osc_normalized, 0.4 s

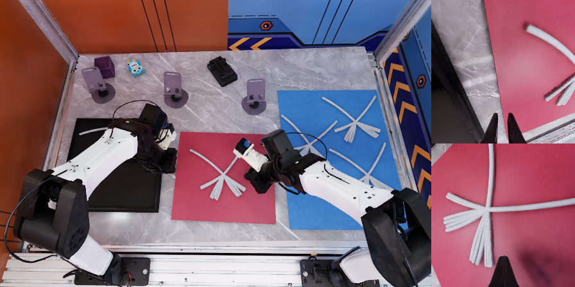R 264 -71 44, 13 52 -84, 76 -60 -25, 0. L 281 163 54, -6 -27 -96, -14 -95 27, 12. Camera 18 4 863, 40 3 -92, 1 -100 -2

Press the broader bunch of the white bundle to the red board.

[-0.005, -0.001, -0.011, -0.001, 0.005, 0.002, 1.00, -0.136, -0.229, -0.002, -0.081, 0.058, 0.307, 0.76]
